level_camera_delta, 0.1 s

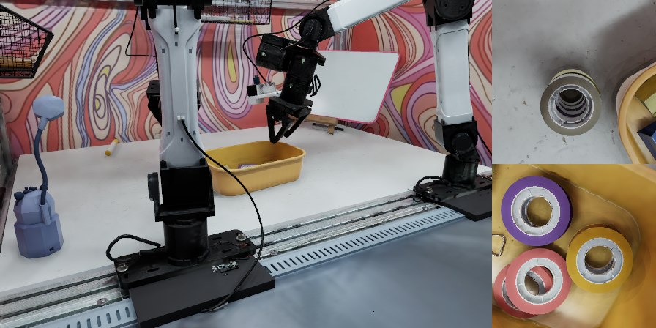R 83 215 844, -23 96 17, 56 -1 83, 58. L -150 176 795, -1 96 30, 100 -1 7, 54. Camera 320, 0 32 95, 100 0 0

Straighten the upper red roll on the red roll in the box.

R507501458502510504499 L500500500500500500500
